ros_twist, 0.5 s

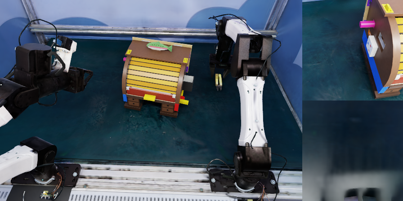R 485 -305 17, -3 -2 -100, -11 -99 2, 47. L 237 204 223, 83 -35 -43, -35 -93 8, 54. Camera -296 -34 686, 67 3 -74, 4 -100 0

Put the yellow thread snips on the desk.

right_twist: {linear: {x: 0.000, y: 0.000, z: 0.000}, angular: {x: 0.00, y: 0.00, z: 0.01}}
right_gripper: {position: 0.048}
left_twist: {linear: {x: 0.000, y: 0.000, z: 0.000}, angular: {x: 0.00, y: 0.00, z: 0.00}}
left_gripper: {position: 0.054}
